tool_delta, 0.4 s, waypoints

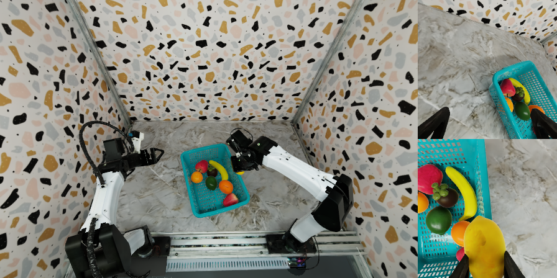R 148 675 409, -4 94 34, 98 -2 18, 37. L -235 636 448, 47 54 70, 85 -49 -19, 94. Camera 857, 1 76 64, 100 -2 0

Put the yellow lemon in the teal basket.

R420406541492500499496 L500500500500500500501
